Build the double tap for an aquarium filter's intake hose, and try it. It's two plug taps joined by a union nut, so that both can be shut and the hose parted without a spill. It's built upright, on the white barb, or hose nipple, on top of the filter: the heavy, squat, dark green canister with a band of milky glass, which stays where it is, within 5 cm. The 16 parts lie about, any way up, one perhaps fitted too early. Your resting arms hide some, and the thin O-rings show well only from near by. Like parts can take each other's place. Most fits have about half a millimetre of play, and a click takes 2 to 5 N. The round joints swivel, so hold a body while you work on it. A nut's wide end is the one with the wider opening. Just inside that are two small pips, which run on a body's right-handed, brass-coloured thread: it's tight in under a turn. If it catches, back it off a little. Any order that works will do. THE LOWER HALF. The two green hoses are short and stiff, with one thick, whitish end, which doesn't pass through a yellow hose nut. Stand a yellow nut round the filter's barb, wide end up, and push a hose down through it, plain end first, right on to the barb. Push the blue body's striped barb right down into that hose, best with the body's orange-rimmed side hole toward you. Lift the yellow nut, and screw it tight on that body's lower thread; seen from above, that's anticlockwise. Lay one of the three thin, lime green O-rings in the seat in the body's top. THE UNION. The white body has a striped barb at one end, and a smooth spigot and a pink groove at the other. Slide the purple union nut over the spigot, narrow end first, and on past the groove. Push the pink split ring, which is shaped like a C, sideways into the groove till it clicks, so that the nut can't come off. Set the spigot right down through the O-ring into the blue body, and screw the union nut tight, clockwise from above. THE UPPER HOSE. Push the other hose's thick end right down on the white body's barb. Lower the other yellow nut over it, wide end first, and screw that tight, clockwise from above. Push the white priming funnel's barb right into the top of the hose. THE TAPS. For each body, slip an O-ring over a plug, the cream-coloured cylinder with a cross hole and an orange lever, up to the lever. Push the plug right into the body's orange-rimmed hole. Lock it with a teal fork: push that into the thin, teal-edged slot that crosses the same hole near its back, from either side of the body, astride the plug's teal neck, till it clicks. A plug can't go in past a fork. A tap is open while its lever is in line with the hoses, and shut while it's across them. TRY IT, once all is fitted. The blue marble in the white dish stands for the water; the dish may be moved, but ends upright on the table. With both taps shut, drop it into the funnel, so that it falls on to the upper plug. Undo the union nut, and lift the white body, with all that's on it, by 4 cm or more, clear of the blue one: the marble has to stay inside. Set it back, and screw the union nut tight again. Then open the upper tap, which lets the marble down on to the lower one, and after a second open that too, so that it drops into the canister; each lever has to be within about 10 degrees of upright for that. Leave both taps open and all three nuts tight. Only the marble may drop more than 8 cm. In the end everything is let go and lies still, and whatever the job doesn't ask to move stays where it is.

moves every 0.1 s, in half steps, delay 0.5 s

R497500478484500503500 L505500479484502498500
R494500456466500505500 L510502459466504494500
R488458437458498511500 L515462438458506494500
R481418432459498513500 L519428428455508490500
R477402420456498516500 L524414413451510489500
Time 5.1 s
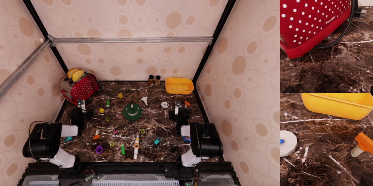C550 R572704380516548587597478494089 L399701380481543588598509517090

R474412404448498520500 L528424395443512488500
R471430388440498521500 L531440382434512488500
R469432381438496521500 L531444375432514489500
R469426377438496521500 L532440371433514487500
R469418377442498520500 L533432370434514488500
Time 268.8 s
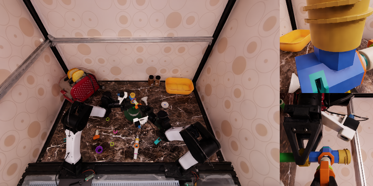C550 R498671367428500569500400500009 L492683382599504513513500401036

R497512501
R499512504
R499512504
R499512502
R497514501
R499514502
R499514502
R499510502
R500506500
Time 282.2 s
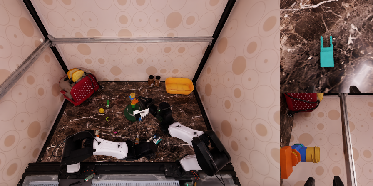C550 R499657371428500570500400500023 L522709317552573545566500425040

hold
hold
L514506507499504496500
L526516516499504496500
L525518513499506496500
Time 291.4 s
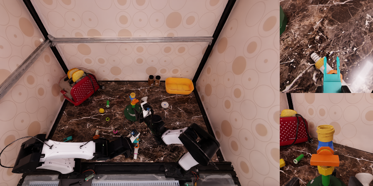C550 R498671367447501584584501553061 L493694316553571547567500426020

R490502516499502502500
R480502527499504504500
R475500534498506506500
R479492529500504506500
R485488524501504504500
R488490521
R489494519
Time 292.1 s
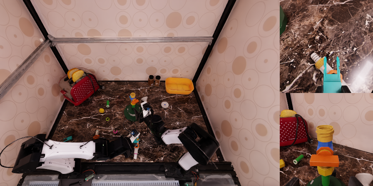C550 R497672368447501585585501553061 L493694316553571547567500426020

R490500518
R490504518
R490504518
R491502514
R493504508
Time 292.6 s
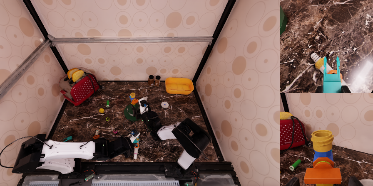C550 R494671374450499586586503550061 L493694316553571547567500426020

R494504504
R495506502
R495506502
R497506503
R497506501
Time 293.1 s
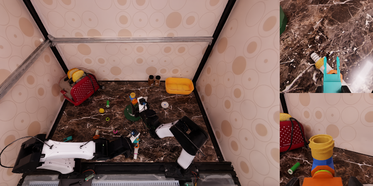C550 R492671376450499587587504550061 L493694316553571547567500426020

R498506499
R498504499
hold
hold
hold
hold
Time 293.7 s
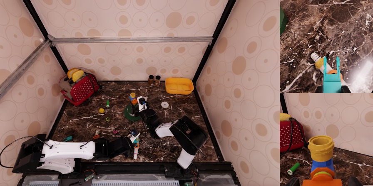C550 R492671377450499587587504550061 L493694316553571547567500426020

hold
R500498500502500501472 L502496501496502494490
R500498500502500501472 L506492502489504488490
R500498500502500501485 L504488508485504482490
R500498500502500501489 L503484510484504480490
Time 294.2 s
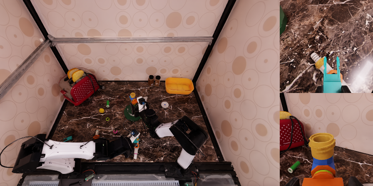C550 R492672377450500586586503550061 L493694316553571547567500426020

R493500495501486498489 L500478511481504474490
R485502488501474496489 L502472511481504470490
R487504489502464494490 L502470513478504467490
R488506485502456494490 L502468513476504464490
R492506487501454492490 L502464518475504462490
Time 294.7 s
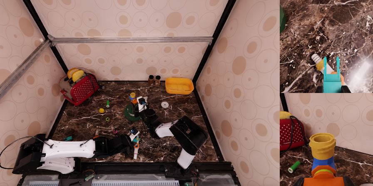C550 R492672377450500586586503550045 L492694319555571544568493427020

R493506485501452492490 L502462520472504458490
R491506484501452492490 L501458522472504454490
R491506484502452494490 L500454523470506452490
R490506486502452494490 L498450525471506450490
R491506488501454496490 L499446527469506449490
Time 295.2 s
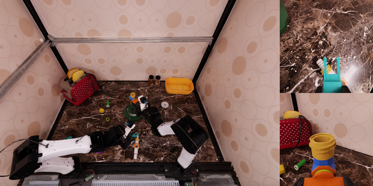C550 R492672378438500578578503562045 L490692324563568538568476431020

R498504495501466496490 L499448527469506449490
R501502503503478497490 L499452527469506449490
R500502500503486497490 L497458527468506451490
R500502500503492497490 L496458528468506451490
L494454530468506451490
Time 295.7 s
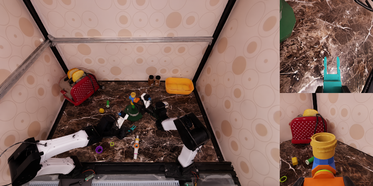C550 R494672379419501559559503581045 L486686335577556531562446443020

L493452532471506450490
L493450532473506450490
L491448531473506450490
L490450528474506453490
L491452526477506456490
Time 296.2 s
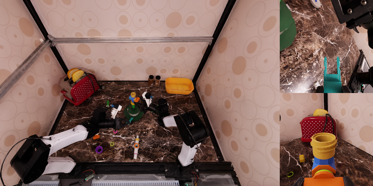C550 R494672379414500551551502586045 L482682345587541527549424458020

L491456525478506460490
L490458522479506463490
L491460520482504466490
L491460520486504468490
L493462521487502470490
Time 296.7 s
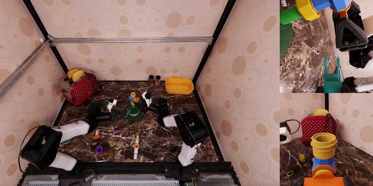C550 R494672379413501550550501587045 L478677356594520526526406479020

L493466521488502475490
L498470523494502481490
L505474523498502487490
L509476522501504490490
L509480518503504492490
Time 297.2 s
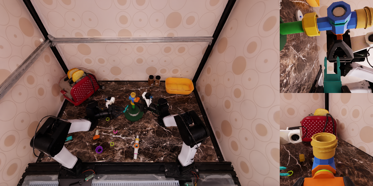C550 R494672379413501550550500587045 L476675363596506528508400495020

L507484511504504495490
L509484510505504498490
L511484510505504498490
L514484513505504498490
L515490512503504499490
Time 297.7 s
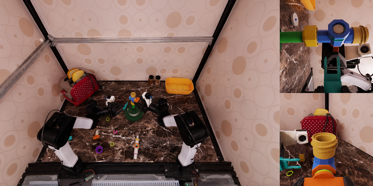C550 R494672379413501550550500587045 L476674367596501529501400501020

L513492507
L509492503
L509494499
L509494499
L509494499
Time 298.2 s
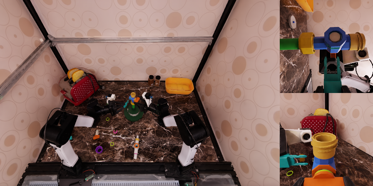C550 R494672379413501550550500587045 L476673370596500529500400500020

L509494499
L507496498
L505500498
L503502497
hold
hold
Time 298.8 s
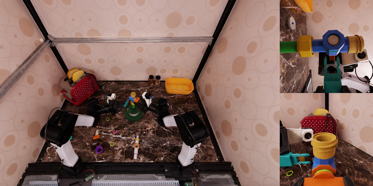C550 R494672379413501550550500587045 L477672371596500529500400499020

hold
hold
R494502498
R490502499497502501490
R490502499
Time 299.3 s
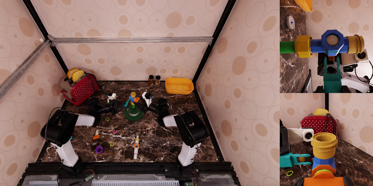C550 R494672379413501550550500587045 L478672371596500528500400499020

R491502501
R489502502
R487500502
R489502502
R489502502
R494502500
R498502499497500501490
R500502500
R501502498
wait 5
L497502501496500501490
L496506505491498501490
L496500505491498501490
L494494504493496502490
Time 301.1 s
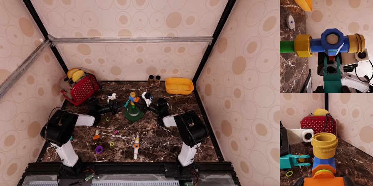C550 R494672379414501550550501586045 L478672370596500528500400499020

L495488507
L499484508
L500480511
L500478511505498498490
L501480509
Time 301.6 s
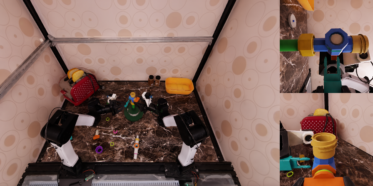C550 R494672379414501550550502586045 L478673370596502528501400504020

L502484507
L500488506
L499490504
L499490504
L499490504
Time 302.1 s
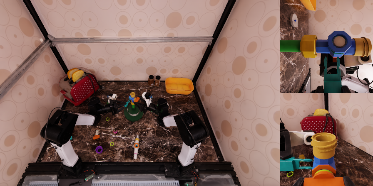C550 R494672379414501550550502586045 L478673371596502527501400505020

L499490504
L499490504
L499492502
L499494502
L500494500
L500494500
L500494500
L500496500
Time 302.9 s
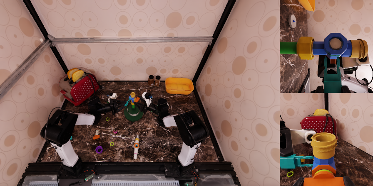C550 R494672379414501550550502586045 L478672372596502528501400504020

L500496500
L500496500
L500496500
L500496500
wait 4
L501500503
L502498505
L504498508
L504502508
L506508508
L506512508
L504516508
L502520505495500502490
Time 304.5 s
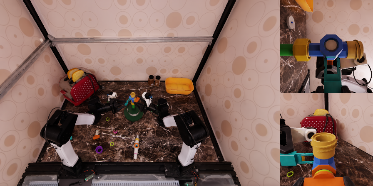C550 R494672379414501550550502586045 L478671372596501528500400503020

L501522503492500504490
L501524503492500504490
L501524503492500504490
L501522503492500504490
L501520503495500502490
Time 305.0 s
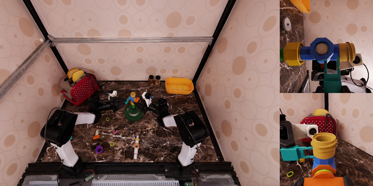C550 R494672379414501550550502586045 L479668373596499528499400500020

L501518503
L501512503
L499506502
L499506502
L500506500
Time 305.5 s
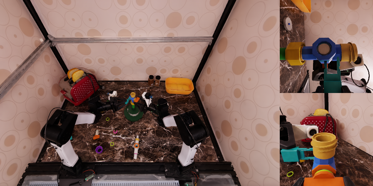C550 R494672379414501550550502586045 L479669374596500528500400502020

L500506500
L500506500
L500506500
L500506500
L500506500
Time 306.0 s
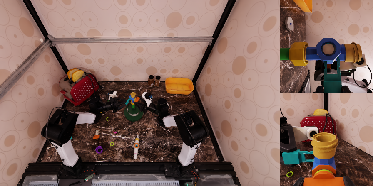C550 R494672379414501551551502586045 L479670374596501528500400502020

L500506500
L500506500
L499506497
L496506494
L494508494
L493508491
L493508491
L491508490
L493506491
L493506491
L496506492
L496506494
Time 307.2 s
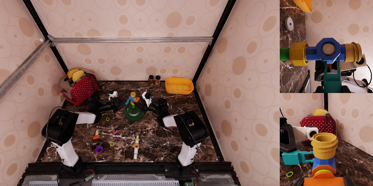C550 R494672379414501551551502586045 L479670374596500527500400501020

L499502497
L503488503
L504484506505500498490
L504482508507500498490
L504480508508500496490
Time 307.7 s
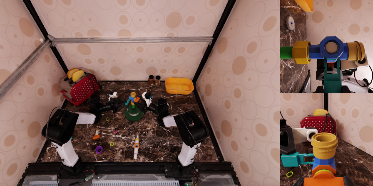C550 R494672379414501551551502586045 L479672373596502527501400503020

L504476508510500497490
L504474506510500497490
L504472506511500498490
L504472506512500496490
L502472505512502496490
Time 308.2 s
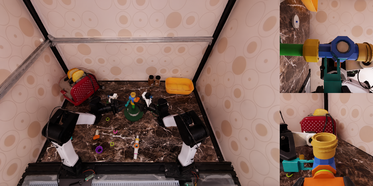C550 R494672379414501551551502586045 L479674373596504528502400507020

L502474505511502498490
L501480503510500497490
L499486502507500498490
L498492499
L498494499
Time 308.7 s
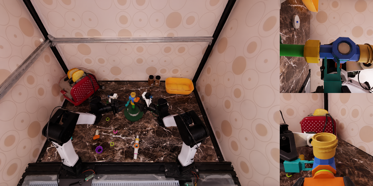C550 R494672379414501551551502586045 L479674373596504528502400507020

L498494499
L498494499
L498494499
L501494498
L501494498
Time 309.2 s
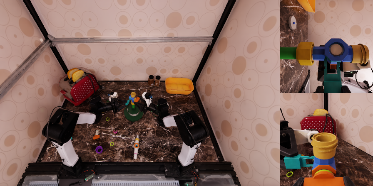C550 R494672379414501551551502586045 L479672374596502528501400505020

L501494498
L498494499
L498494499
L500494500
L501494498
L499494496
L496492494
L494492492
L495492490
L495494490
L495494490
L494496492
L496504494
L497518497489500502490
L498526499484500503490
L500528500483500505490
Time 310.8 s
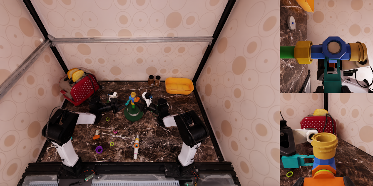C550 R494672379414501551551502586045 L479671373596501528500400502020

L503528503483500505490
L502526505483500505490
L504526506484500503490
L504526506486500504490
L504526506486500504490
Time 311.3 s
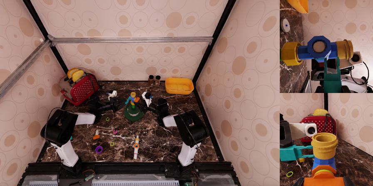C550 R494672379414501551551502586045 L479668373596498528499400497020

L504524508486500504490
L504524508486500504490
L504524508486500504490
L502524507486500504490
L502524505486500504490
L501518503490500503490
L501510503493500502490
L499506502
L500506500
L500506500
L500506500
L500506500
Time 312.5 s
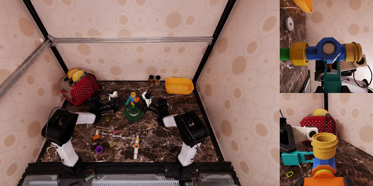C550 R494672379414501551551502586045 L479670374596501528500400501020

L500506500
L500506500
L500506500
L500506500
L500506500
L495504496
L492504493498500499490
L491504488
L491504484
L488504479
L486504478
L486498478
L489478483511500498490
L490470486516502497490
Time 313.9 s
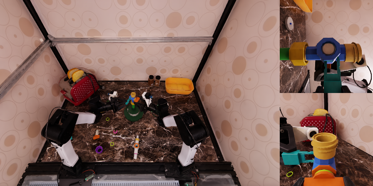C550 R494672379414501551551502586045 L479670374596501528500400502020

L491468488518502496490
L494464492520502496490
L498462495521500495490
L499462497521502495490
L501462498521502495490
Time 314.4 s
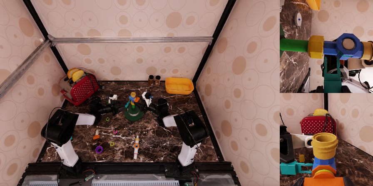C550 R494672379414501551551502586045 L478676372596506528503401512020

L501460496521502495490
L503460499521504495490
L501460496521504495490
L501460496521504495490
L501462496521504495490
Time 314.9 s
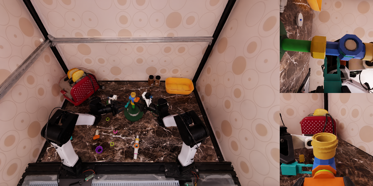C550 R494672379414501551551502586045 L478676372596506528503401512020

L501462496521504495490
L501462498521502495490
L501466498518502496490
L501472496516502497490
L501478496511502498490
L501482496509502499490
L501488496
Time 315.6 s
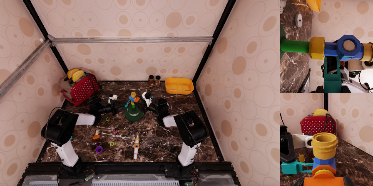C550 R494672379414501551551502586045 L478675372596505529502401510020

hold
hold
L500506500
L500506500
L500506500
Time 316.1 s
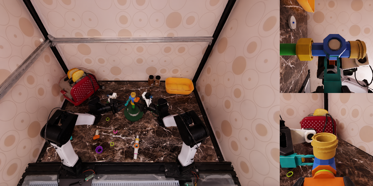C550 R494672379414501551551502586045 L478671372596502528501400503020

L500506500
L500506500
L500506500
L500504500
hold
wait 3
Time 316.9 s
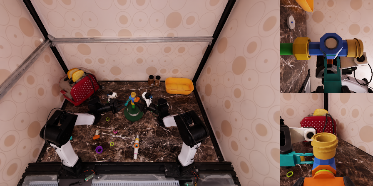C550 R494672379414501551551502586045 L478671372596501528501400503020

L501502503
L501502504
L504502508
L503500510
L505502510
L505508510
L505512510
L504514512
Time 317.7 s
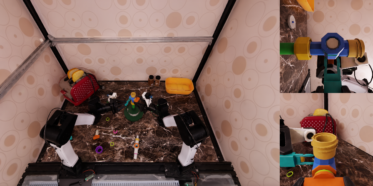C550 R494672379414501551551502586045 L478671372596502528501400503020

L504514512
L505516510
L503518510
L503520510
L504520508
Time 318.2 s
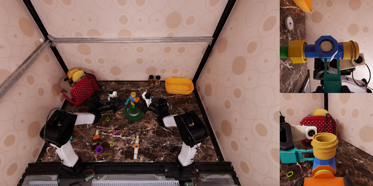C550 R494672379414501551551502586045 L479669373596501528500400502020

L504520508
L502516505
L501510504
L501508504
L501508503
L501508503
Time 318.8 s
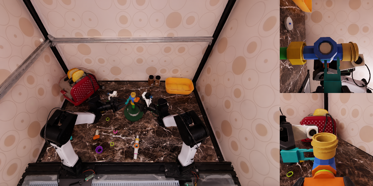C550 R494672379414501551551502586045 L479669374596501527501400502020

L499508502
L499508502
L499508502
L499508502
L499508502
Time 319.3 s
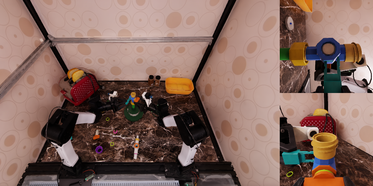C550 R494672379414501551551502586045 L479670374596501527500400502020

L499508502
L499508502
L498508499
L497508497498498499490
L496510494
L492510493
L492510493
L490510492
L492508493
L493508491
L494508494
L495508496
L499508497
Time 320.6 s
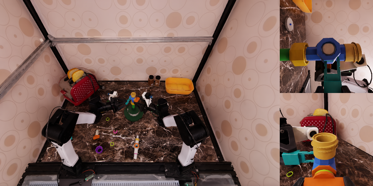C550 R494672379414501551551502586045 L479670374596500528500400501020

L503506499
L504498501
L503498503
L502498505
L502498505
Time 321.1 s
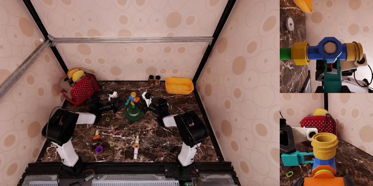C550 R494672379414501551551502586045 L479671373596501528500400501020

L502498505
L502498505
L502498505
L502498505
hold
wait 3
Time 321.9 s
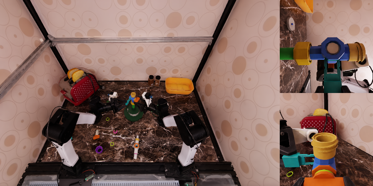C550 R494672379414501551551502586045 L479671374596501528500400502020

hold
L500504500497502501490
L502506501497502503490
L505506504496502505490
L505506504496504505490
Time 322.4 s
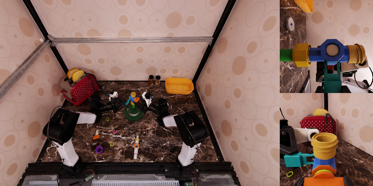C550 R494672379414501551551502586045 L480671374596501528500400502020

L504504506
L506502506
R491500488500494500490 L502502513502496501490
R484500480500488500490 L497502520504490501490
R483498477500486500490 L493502519504490501490
R480500474500484500490 L492500523504486501490
